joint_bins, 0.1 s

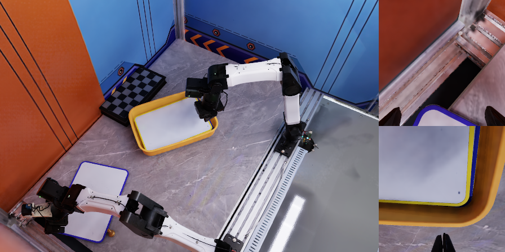R joints 31 107 95 -73 -2 69, 316 -109 133, 9 6 -99, -61 -79 -10, 0. L joints 15 147 128 -34 -20 -24, 596 521 46, 46 47 -75, 71 -71 0, 87. Camera -39 547 1175, 31 -47 -83, -84 -54 -1

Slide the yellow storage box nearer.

128 128 128 128 128 128 0 128 128 128 128 128 128 244
